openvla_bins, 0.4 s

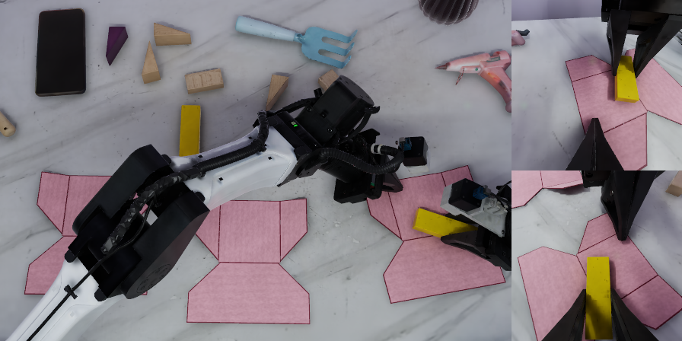R 289 85 873, -65 9 75, 31 -87 37, 30. L 208 25 900, 78 38 50, -18 90 -40, 0. Camera 850, 2 -38 -92

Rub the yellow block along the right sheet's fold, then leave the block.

153 125 130 128 128 128 0 128 128 128 128 127 128 0
